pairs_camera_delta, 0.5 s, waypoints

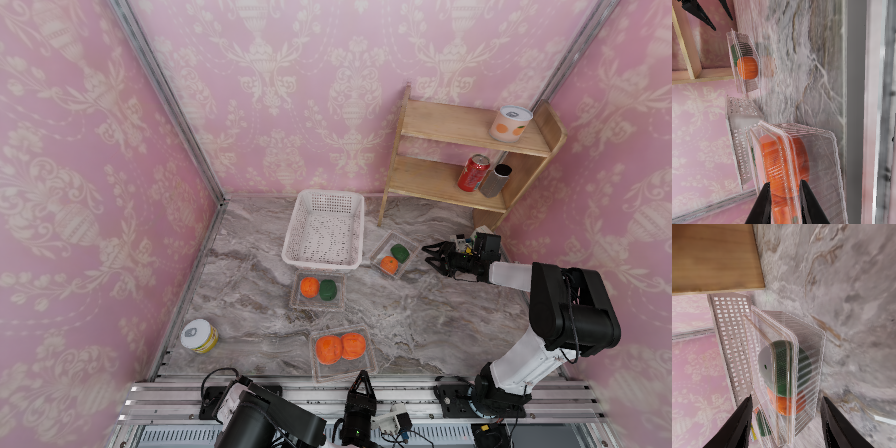R 314 104 846, -68 -12 73, 36 80 48, 50. L 69 393 629, 21 -48 85, -8 86 51, 21. Camera 798, 0 -63 -77

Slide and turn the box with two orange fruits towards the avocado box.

R: position x=+0 y=+0 z=+0 rotation rx=+0.1 ry=-0.1 rz=+0.0 | L: position x=+21 y=-2 z=+2 rotation rx=+0.0 ry=+4.5 rz=+5.5 grip=-6
